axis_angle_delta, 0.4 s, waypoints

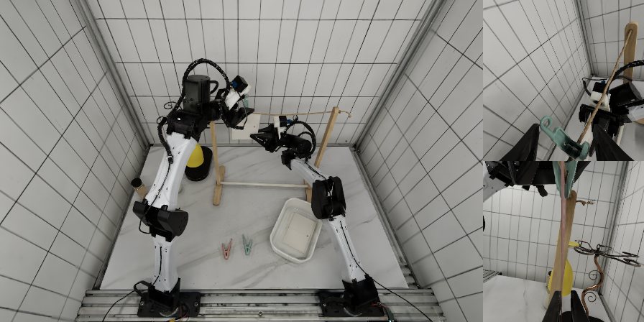R 510 18 310, -10 94 32, 99 6 13, 9. L 488 50 462, 58 -78 -23, -80 -49 -34, 52. Camera -117 67 896, 64 0 -76, 0 -100 0

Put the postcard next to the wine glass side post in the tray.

right position: 0.0 0.1 -0.2; rotation: 0.22 -0.98 -0.01 0.4; gripper: 0.0
left position: -0.1 -0.4 -0.7; rotation: 0.48 0.25 -0.84 1.9; gripper: 5.1
